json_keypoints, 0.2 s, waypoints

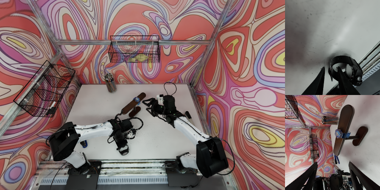R 332 -86 223, 50 80 -35, -14 -32 -94, 74. L 137 79 32, -11 -8 -99, -84 -52 14, 29. Camera -125 -61 899, 63 0 -78, -1 -100 0
{"right": {"points": [272.5, -181.2, 264.9, 339.0, -70.8, 267.7, 325.7, -100.9, 179.3]}, "left": {"points": [150.8, 89.1, 150.7, 116.8, 66.3, 35.3, 157.9, 91.9, 28.5]}}

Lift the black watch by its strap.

{"right": {"points": [272.5, -181.2, 265.1, 339.0, -70.7, 267.7, 325.6, -100.9, 179.3]}, "left": {"points": [149.3, 90.8, 136.7, 115.3, 70.2, 20.9, 156.0, 95.8, 14.5]}}
